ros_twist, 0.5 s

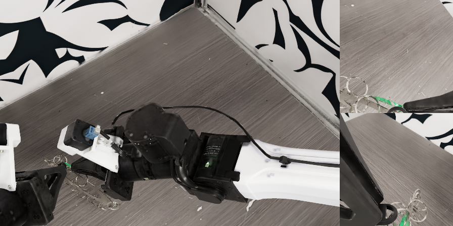R 393 -7 220, 60 69 -40, 75 -67 -1, 2. L 397 33 239, 37 -71 -60, -58 -68 44, 17. Camera 136 -4 753, 41 -30 -86, -59 -81 0

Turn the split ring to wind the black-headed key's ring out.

right_twist: {linear: {x: 0.018, y: 0.000, z: 0.009}, angular: {x: 0.14, y: -0.15, z: -0.05}}
right_gripper: {position: 0.000}
left_twist: {linear: {x: 0.020, y: -0.005, z: 0.017}, angular: {x: 0.03, y: -0.02, z: -0.07}}
left_gripper: {position: 0.001}
